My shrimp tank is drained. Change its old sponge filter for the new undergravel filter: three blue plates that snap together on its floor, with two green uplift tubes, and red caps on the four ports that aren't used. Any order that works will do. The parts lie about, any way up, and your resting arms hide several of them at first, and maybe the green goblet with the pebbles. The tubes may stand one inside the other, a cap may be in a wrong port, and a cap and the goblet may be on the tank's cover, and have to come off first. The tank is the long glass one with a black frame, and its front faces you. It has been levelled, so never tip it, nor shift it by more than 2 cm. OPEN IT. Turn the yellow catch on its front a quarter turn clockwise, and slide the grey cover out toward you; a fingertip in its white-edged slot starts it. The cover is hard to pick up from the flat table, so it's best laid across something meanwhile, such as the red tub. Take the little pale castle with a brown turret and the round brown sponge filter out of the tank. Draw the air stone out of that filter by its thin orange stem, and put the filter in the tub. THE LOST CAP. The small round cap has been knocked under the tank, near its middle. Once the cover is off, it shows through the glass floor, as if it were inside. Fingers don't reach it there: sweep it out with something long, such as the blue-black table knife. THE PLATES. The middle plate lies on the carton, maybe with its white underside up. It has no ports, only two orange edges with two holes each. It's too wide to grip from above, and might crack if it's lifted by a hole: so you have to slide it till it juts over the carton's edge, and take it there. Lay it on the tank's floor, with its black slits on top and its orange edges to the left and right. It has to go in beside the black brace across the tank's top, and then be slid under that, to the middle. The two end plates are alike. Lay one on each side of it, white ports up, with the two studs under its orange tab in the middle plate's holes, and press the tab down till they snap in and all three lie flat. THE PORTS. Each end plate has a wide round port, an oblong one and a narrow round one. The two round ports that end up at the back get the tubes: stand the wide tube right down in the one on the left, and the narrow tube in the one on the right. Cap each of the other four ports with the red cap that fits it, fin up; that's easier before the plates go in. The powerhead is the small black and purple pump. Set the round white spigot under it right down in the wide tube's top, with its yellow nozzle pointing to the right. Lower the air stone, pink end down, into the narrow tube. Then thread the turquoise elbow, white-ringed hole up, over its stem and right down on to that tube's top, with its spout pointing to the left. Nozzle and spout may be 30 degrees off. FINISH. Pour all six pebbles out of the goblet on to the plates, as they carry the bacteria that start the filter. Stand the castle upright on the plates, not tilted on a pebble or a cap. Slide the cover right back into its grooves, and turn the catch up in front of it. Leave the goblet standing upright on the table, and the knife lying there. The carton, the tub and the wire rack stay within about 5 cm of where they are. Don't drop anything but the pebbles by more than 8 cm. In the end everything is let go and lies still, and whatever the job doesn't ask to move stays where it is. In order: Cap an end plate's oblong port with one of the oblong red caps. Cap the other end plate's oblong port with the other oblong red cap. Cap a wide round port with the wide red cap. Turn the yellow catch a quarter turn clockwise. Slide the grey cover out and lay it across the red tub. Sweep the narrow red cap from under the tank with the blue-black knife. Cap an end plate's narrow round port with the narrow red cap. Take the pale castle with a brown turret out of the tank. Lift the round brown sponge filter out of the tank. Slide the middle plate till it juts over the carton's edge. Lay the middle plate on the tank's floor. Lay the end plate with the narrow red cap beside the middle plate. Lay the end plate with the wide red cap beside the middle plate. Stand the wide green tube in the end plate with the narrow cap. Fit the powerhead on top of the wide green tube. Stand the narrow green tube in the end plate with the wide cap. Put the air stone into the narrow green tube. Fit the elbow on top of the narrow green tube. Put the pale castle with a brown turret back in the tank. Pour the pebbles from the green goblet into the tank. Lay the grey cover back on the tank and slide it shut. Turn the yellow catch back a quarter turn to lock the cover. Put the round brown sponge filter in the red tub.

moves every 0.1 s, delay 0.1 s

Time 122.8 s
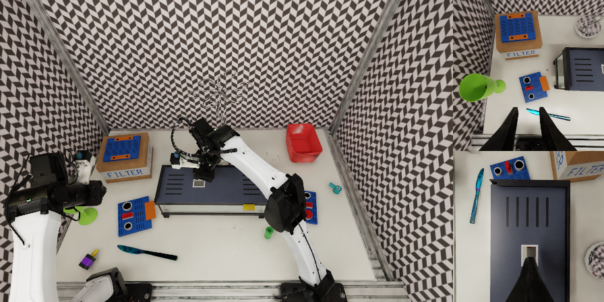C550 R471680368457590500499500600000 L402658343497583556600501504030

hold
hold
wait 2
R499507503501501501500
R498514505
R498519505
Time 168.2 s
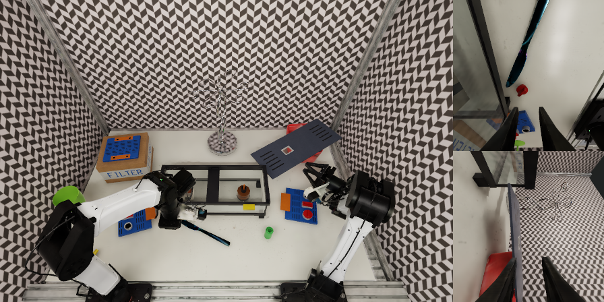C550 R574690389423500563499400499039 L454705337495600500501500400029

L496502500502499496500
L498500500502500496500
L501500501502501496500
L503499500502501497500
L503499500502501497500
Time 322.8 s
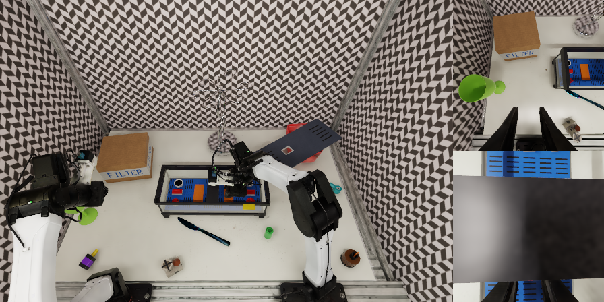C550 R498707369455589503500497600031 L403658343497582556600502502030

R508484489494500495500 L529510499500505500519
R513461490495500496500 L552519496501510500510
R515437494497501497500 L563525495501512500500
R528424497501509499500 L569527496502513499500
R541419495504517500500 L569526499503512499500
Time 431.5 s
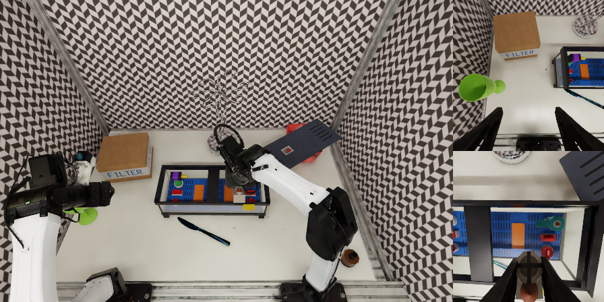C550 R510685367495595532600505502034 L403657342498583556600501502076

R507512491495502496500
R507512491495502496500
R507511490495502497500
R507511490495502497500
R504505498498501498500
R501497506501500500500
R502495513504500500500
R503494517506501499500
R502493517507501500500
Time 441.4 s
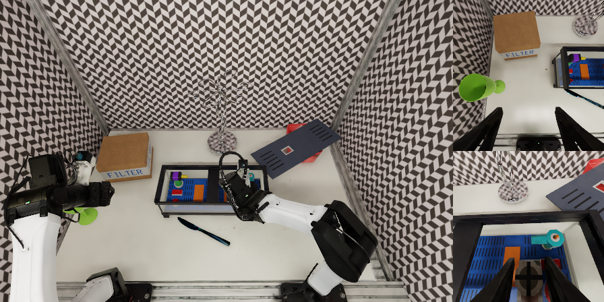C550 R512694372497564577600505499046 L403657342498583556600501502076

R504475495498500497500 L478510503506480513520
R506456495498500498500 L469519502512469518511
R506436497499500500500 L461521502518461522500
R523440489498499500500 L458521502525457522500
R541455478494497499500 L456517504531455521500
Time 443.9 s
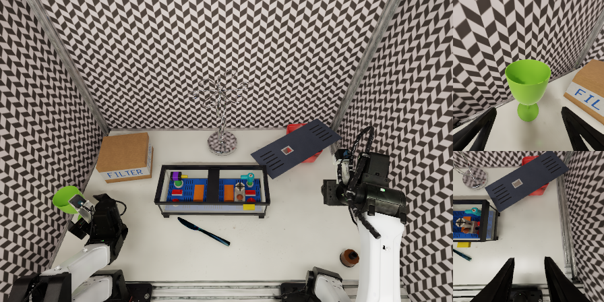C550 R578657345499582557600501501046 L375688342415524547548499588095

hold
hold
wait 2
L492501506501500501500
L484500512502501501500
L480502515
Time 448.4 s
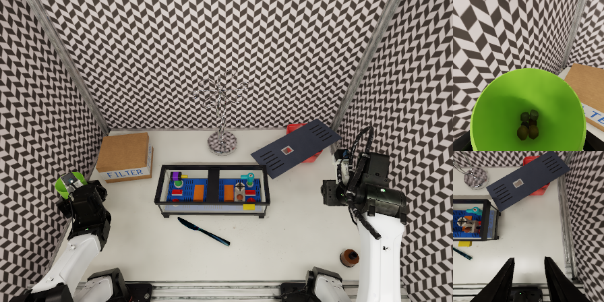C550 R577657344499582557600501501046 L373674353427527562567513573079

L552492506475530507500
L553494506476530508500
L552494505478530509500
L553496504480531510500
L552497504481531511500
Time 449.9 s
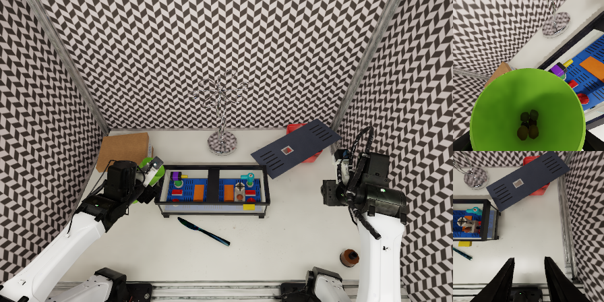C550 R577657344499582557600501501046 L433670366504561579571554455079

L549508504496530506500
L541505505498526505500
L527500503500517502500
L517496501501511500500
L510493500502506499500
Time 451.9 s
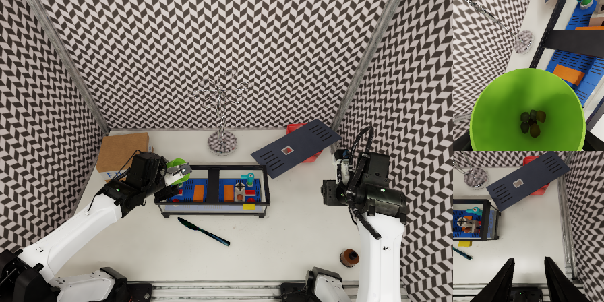C550 R577657344499582557600501501046 L452672369520567572539562432079

L488516497496495527500
L487513497497495527500
L487511496497495528500
L487510495497495529500
L487508495497495529500
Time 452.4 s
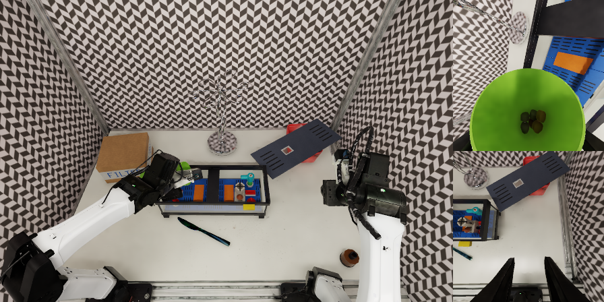C550 R577657344499582557600501501046 L454675369501570572521570432079

L487507495498495529500
L486505495498495530500
L486504495498495531500
L487501495498495531500
L487500494498495531500
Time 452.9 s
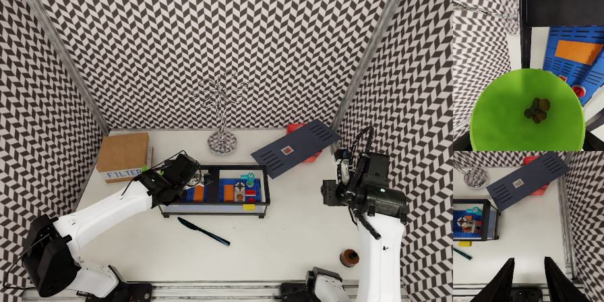C550 R577657344499582557600501501046 L457674369482567572502573432079

L486498493498495532500
L486497493498495532500
L486497493498495532500
L486496493499495532500
L487496492499495533500
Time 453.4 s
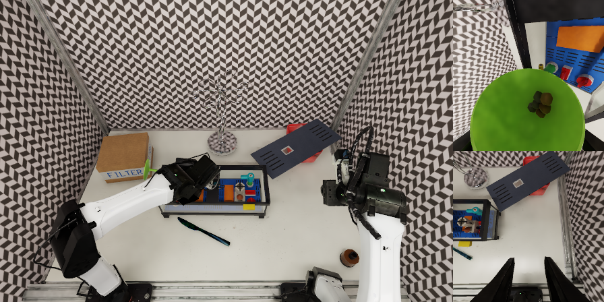C550 R577657344499582557600501501046 L460672369463560571482570431079

L487495492500496533500
L488495493500496532500
L487494493500497530500
L487493494500497527500
L488494495500498524500
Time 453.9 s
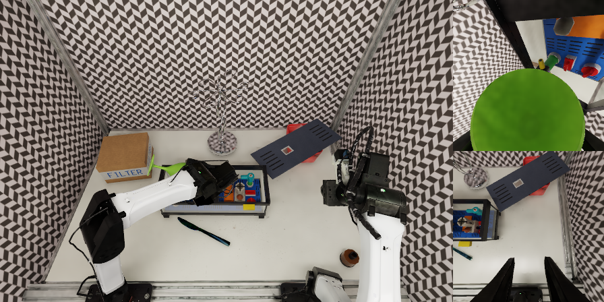C550 R577657344499582557600501501046 L463672369448549570467564430079

L490495495500499522500
L490497496499499520500
L489497496499500517500
L488497496499500515500
L487496496500500513500
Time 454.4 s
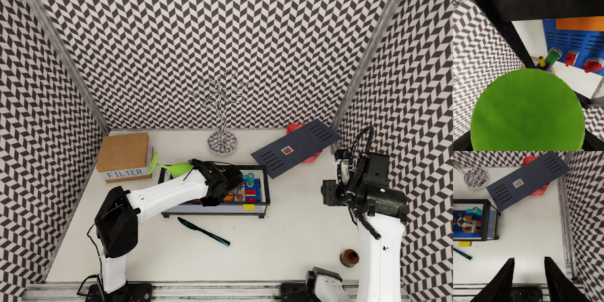C550 R577657344499582557600501501046 L464672369443544569462560430079

L488496496500500513500
L488497496500500513500
L489498496499500512500
L492500497498500510500
L494501497498500507500
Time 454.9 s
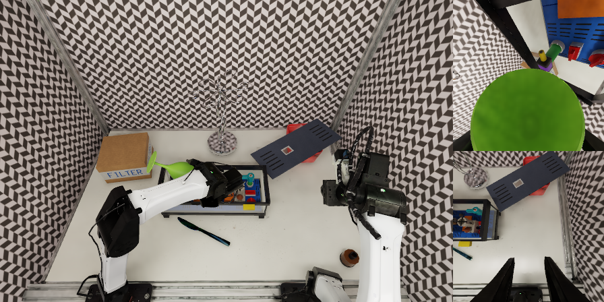C550 R577657344499582557600501501046 L462671369440539570458559431079

L496501497498500504500
L497501498
L499501499
hold
hold
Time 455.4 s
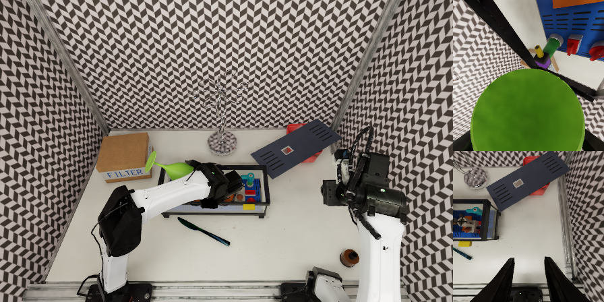C550 R577657344499582557600501501046 L461671368438537569455555430079

hold
L499502501499501489500
L499503502499501480500
L495500502500502469500
L494492504501501460500
L493490505502501456500
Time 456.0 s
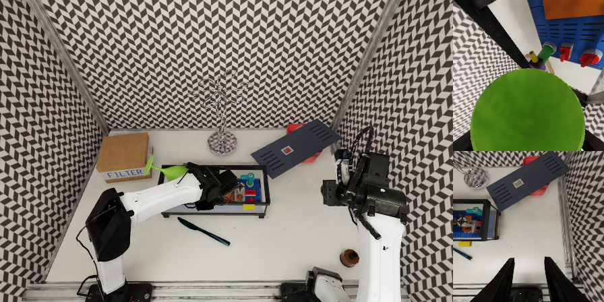C550 R577657344499582557600501501046 L459673367444546569462559429079

L497491506501503454500
L498493504501504450500
L497491503502505446500
L487487503508498445500
L480485503513492445500
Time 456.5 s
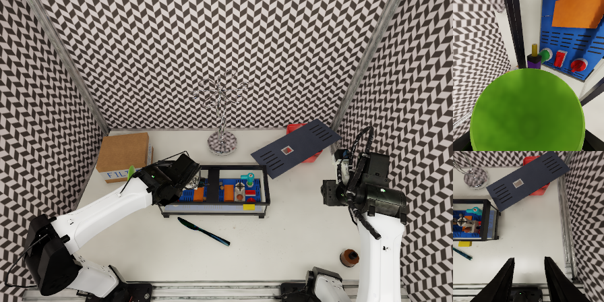C550 R577657344499582557600501501046 L447671364470569566500569428079

L471488504520482452500
L464491504524474458500
L460492505527468464500
L455490507530465468500
L451487508533463470500
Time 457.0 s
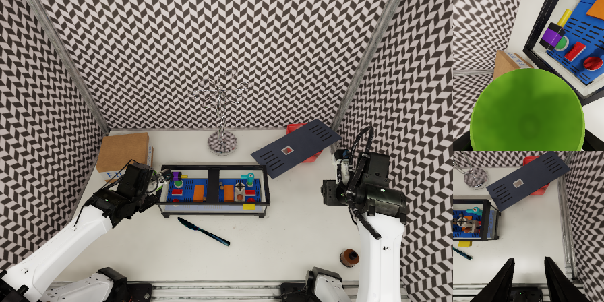C550 R577657344499582557600501501046 L426675359477567570551570450079

L447485508535461472500
L444483508538461474500
L443482508540461475500
L441481508543462477500
L440479507546463479500
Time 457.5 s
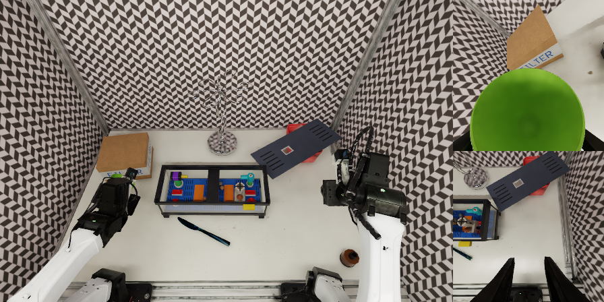C550 R577657344499582557600501501046 L401681355453555569579561505079

L439476507549464482500
L437474506551465484500
L436473506552466487500
L436474504553467490500
L444474504549472494500
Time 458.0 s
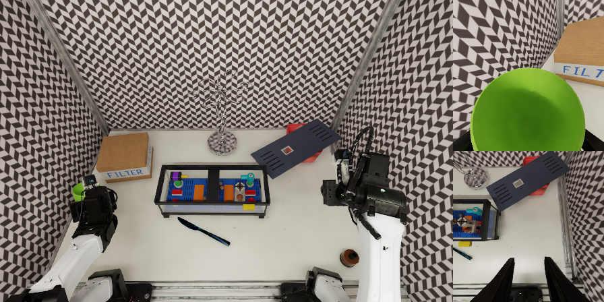C550 R577657344499582557600501501046 L375687350427541555568534565079

L450473505546476497500
L467481507536485500500
L481492508527492502500
L492489508520498503500
L496484508516501503500
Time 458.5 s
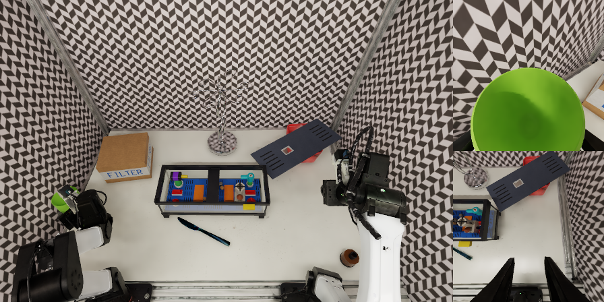C550 R577657344499582557600501501046 L360692348415530543547509588079

L498484506512502502500
L499484507510503502500
L499484508510503502500
L499484508510503502500
L499485507509502502500
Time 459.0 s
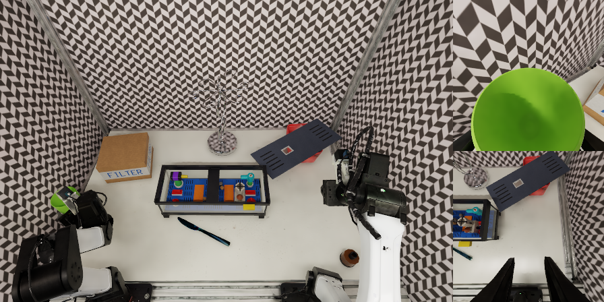C550 R577657344499582557600501501046 L360691348414527544547505588079

L499487506507502502500
L499490504505501502500
L499494502503501501500
L500497501
hold
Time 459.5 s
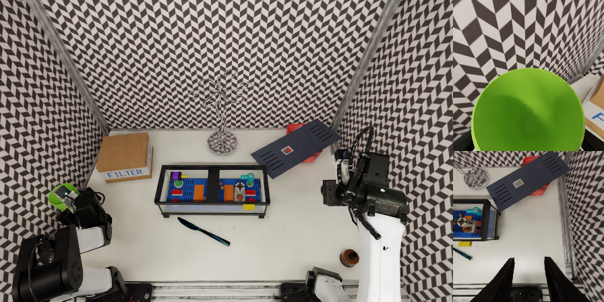C550 R577657344499582557600501501046 L359688349415523547548499588079

hold
L500503500500500501500
L500506500501500501500
L500509500
L500508501
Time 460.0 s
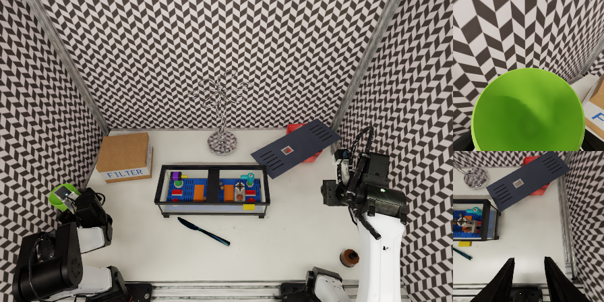C550 R577657344499582557600501501046 L359689349415522547548499588079

L500505501
L500504501
L500506500500500500500
L500507500
L500508500
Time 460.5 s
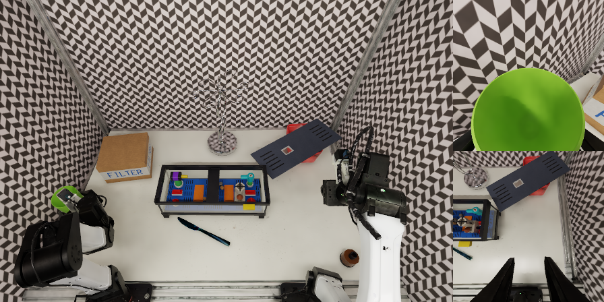C550 R577657344499582557600501501046 L359692349415522547548498588079

L500508499
L501508499
L501508498496500499500
L501509498496500499500
L501509499496500499500
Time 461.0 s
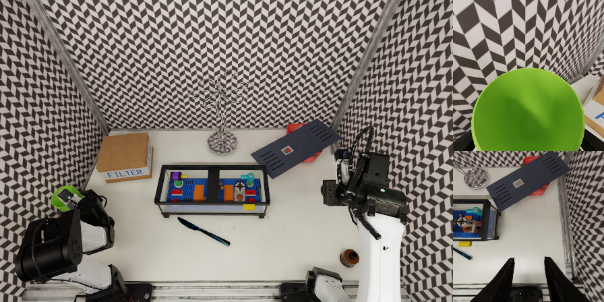C550 R577657344499582557600501501046 L359692350414520548548497588079

L501509499496500499500
L500500500500500500500
hold
hold
hold
L500500500500500500518
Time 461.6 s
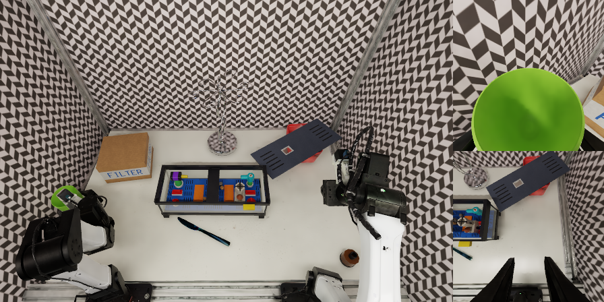C550 R577657344499582557600501501046 L359692350414520548548497588079

L500500500500500500518
L500500500500500500512
hold
hold
hold
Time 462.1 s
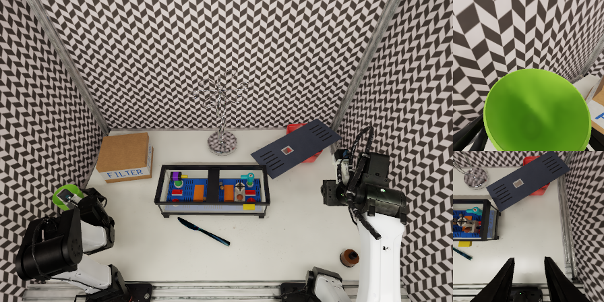C550 R577657344499582557600501501046 L359692350414520548548497588095

R499501512509490498495 L512500491498499500500
R497501524518480497495 L525500481497498499500
R496507535528470493500 L531498477496498499500
R497509542535463490500 L530494478496498499500
R496509545540460485500 L524497480492499499500
R496503546543459482500 L522502481487501499500
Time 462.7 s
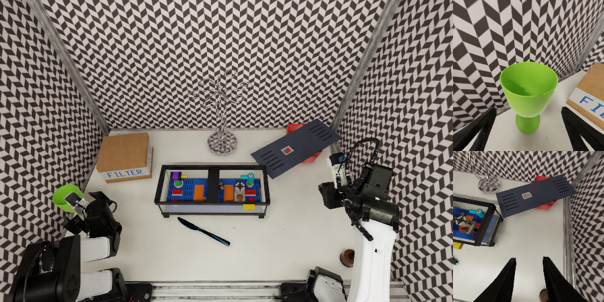C550 R578663352487569572597494523041 L369689345416520550551498586095

R494500545546459478500 L522503483482505498500
R495498543547460476500 L522504485477509498500
R495500540547462473500 L524496489472515496500
R495499537548464471500 L526490493469521495500
R494499533548466469500 L534484494464529491500
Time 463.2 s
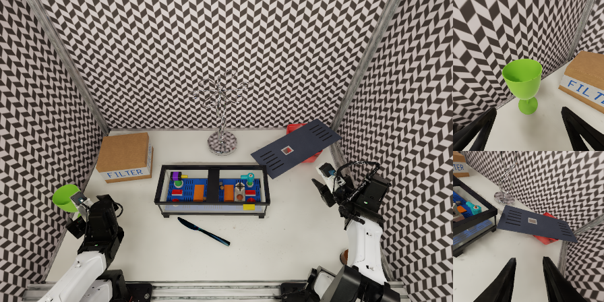C550 R577672368462538584575460552041 L378684342423530556560508579095

R495500529549468469500 L541484493459536489500
R495501526548470468500 L546481491458541485500
R495504524548472468500 L549479488460543483500
R495504523547473467500 L550478487464543479500
R497502524548474467500 L554475487468544476500
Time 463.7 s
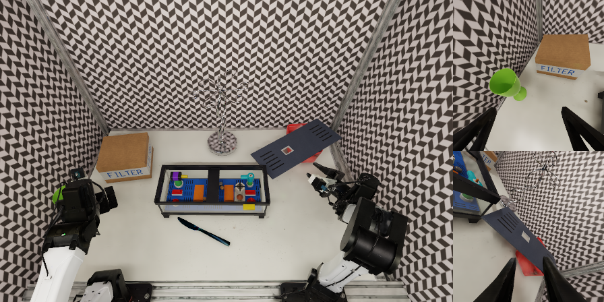C550 R576681381439512579540419543041 L390667344455561565588519543095

R497505523546476468500 L545477489477537478500
R494513520541477470500 L537477491485529481500
R493523512529483478500 L528488490491520486500
R494529505519489486500 L521493491495513492500
R496535499509494493500 L514496493498508496500
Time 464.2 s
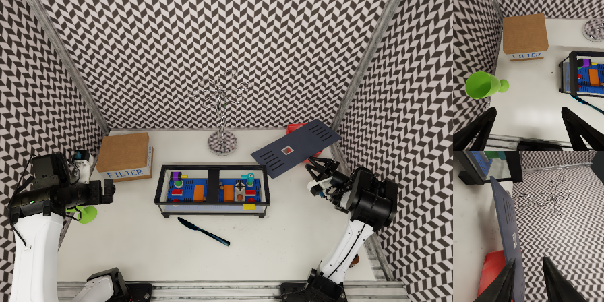C550 R577687392423501564503400504041 L400658344492582557600504508095

R497539497503497498500 L509495496499505498500
R497526497 L505493498501504499500
R498515498 L504492500502503500500
R498506499 L503493500502502500500
R498505499 L501495500
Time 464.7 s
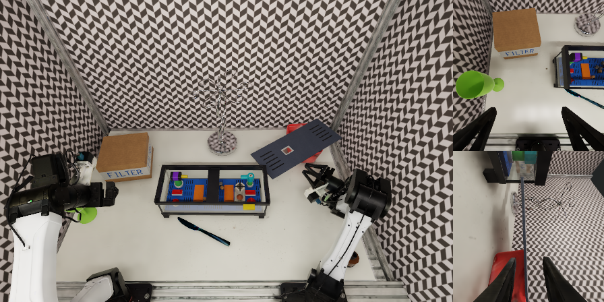C550 R576696391421500561499400498041 L403658343498583555600501503095

R498507499 L500497500
R498508499497499501500
R499508499497499502500
R499507499497499502500
R500505499
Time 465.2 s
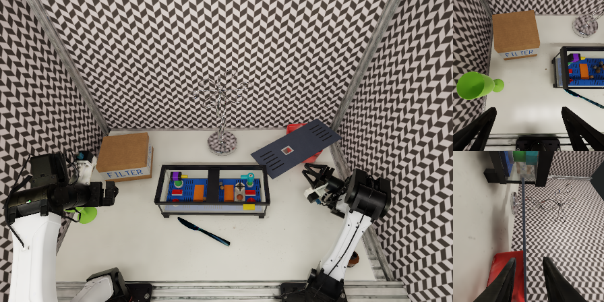C550 R576696391420500561498400498041 L403658343498583556600501502095

hold
hold
hold
R494502508501501499500
R488505515502502497500
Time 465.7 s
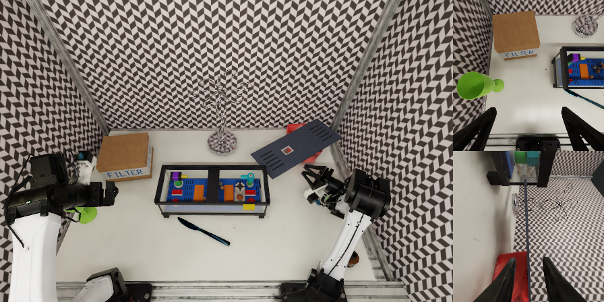C550 R575698391420500560499400500041 L403657343498583556600501502095

R489505514502502497500
R489503515502503498500
R493500515501504499500
R493498516502504499500
R494499513501503499500
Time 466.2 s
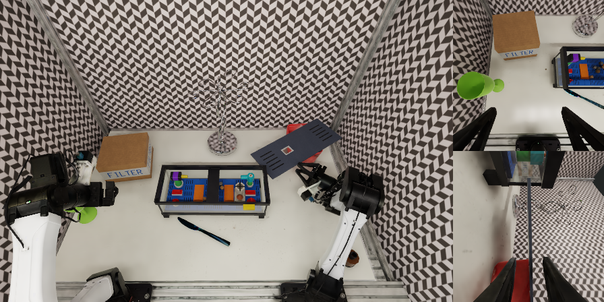C550 R569699395419501559498400499041 L403657343498583556600501502095

R496500511501503499500
R497501510501503499500
R497500510502503499500
R495500510502502499500
R495501509
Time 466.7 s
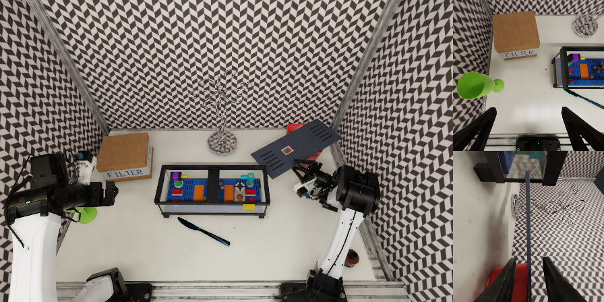C550 R566698398419501558498400499041 L403657343498583556600501502095

R496501509
R498501507
R501502506500503500500
R502502504500503500500
R503502504500503499460
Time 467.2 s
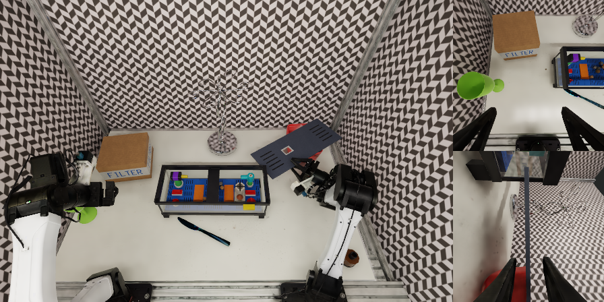C550 R564698400419501558498400498041 L403657343498583556600501502095

R503502504501503499460
R502502503501503499480
R502501503
R502501502
R502501501
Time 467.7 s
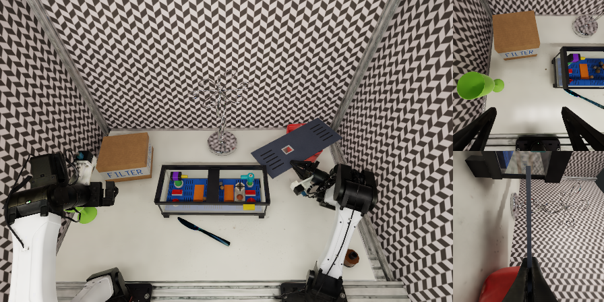C550 R564698400419501559497400498005 L403657343498583556600501502095

hold
hold
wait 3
R506489499499499501496
R511478498498499501496
R510460497
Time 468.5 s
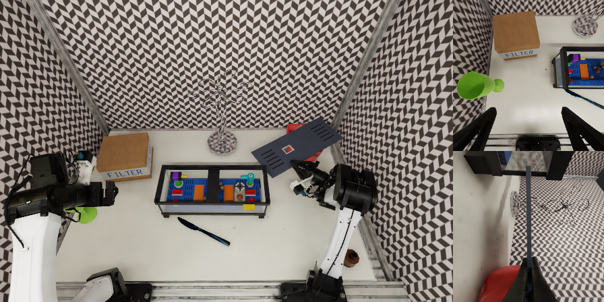C550 R564698401420501560497400498005 L403657343498583556600501502095

R510442497498500501496
R501433491502501499496
R490432485506502498496
R478448478506503498496
R471463475505505498496
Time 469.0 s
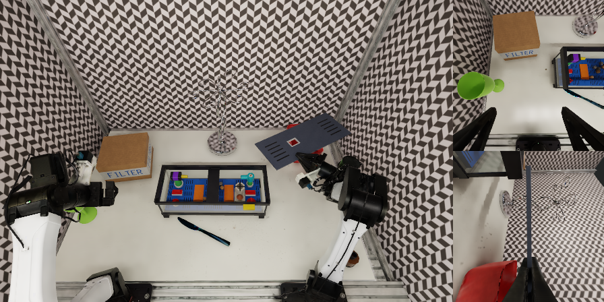C550 R566683398422502563499400502005 L403657343498583556600501502095

R468473476505505499496
R467473476506505498496
R469470477508506498496
R471467478509506497496
R470466477510507497496
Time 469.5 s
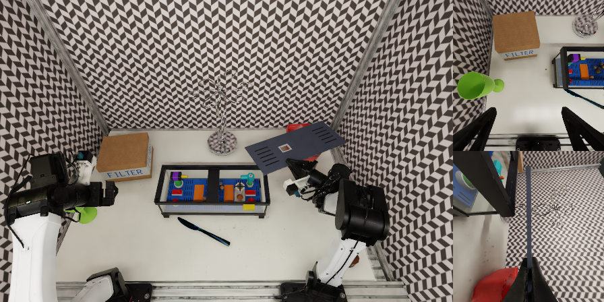C550 R553680388426505568501400508005 L403657343498583556600501502095

R469468476509507498496
R472471477508507498496
R472471477508508498496
R473471478508509498496
R474472479508509499496
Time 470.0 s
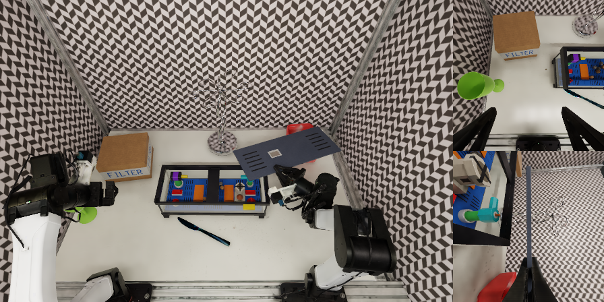C550 R540675377431506573500400508005 L403657343498583556600501503095

R474472478508509499496
R475473478508510500496
R478474479508510500496
R478474479509511501496
R478474479509512501496
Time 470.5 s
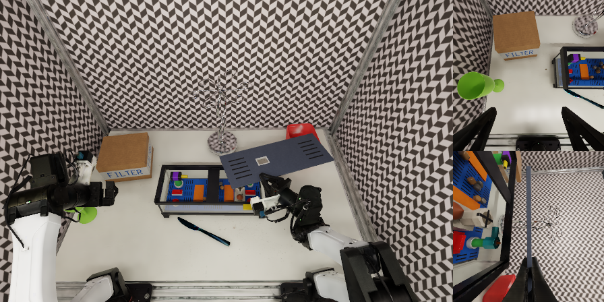C550 R526672366436507577498400507005 L403657343498583556600501503095

R479474480509512502496
R480473479509512503496
R481473480509513505496
R482474480509513505496
R482475480509513507496
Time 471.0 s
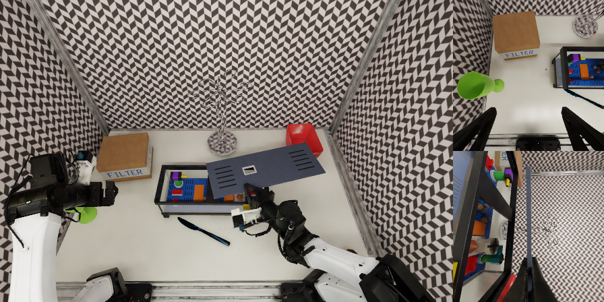C550 R512671355441508581496400507005 L403657343498583556600501503095

R483475480509513508496
R482475481508513509496
R481474481508512510496
R480471481508512512496
R477468482508512514496
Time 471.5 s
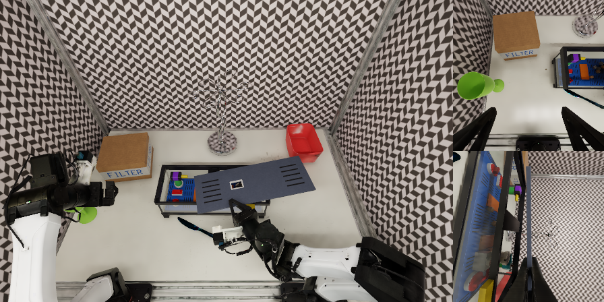C550 R501676343448511585490401507005 L403657343498583556600501503095

R474466482508512515496
R474467481507511516496
R474470481506511515496
R474473480504510514496
R473476479503510513496
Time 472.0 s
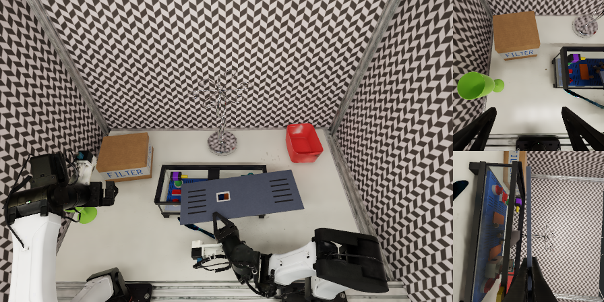C550 R488677333454507589491400503005 L403657343498583556600501503095

R473480478502509512496
R472483477502508511496
R471486477501508510496
R473486478501507510496
R481485484500506509496
